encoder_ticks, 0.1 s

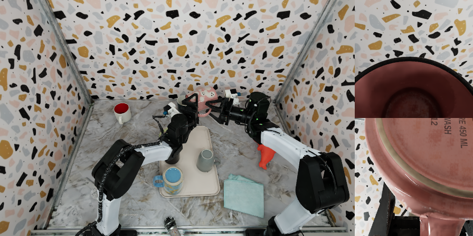R joints 12 96 66 20 -53 74, 422 -75 298, 41 91 -10, 9 -15 -98, 50. L joints -40 113 69 50 -16 -94, 471 -27 273, 91 -40 10, -5 13 99, 87. Camera -120 64 882, 64 -2 -77, -1 -100 1
2182,3137,2800,2272,1443,2890,50,1595,3333,2829,2616,1866,981,87

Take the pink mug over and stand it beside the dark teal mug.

2141,3103,2767,2228,1419,2869,50,1618,3316,2818,2610,1894,995,46
